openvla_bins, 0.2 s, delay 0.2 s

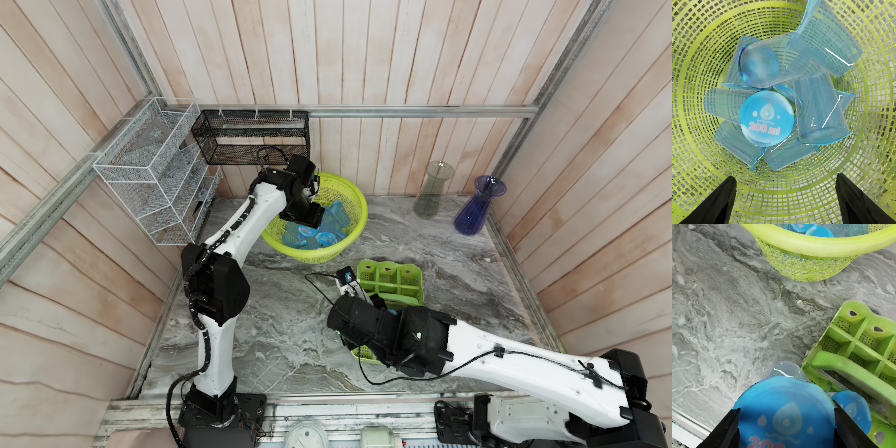R 35 194 600, -27 2 96, 89 -38 26, 58. L -87 -11 813, 15 33 93, 93 27 -25, 71. Camera 799, 0 -64 -77

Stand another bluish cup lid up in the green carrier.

134 127 136 117 138 136 45 128 128 128 129 128 128 192
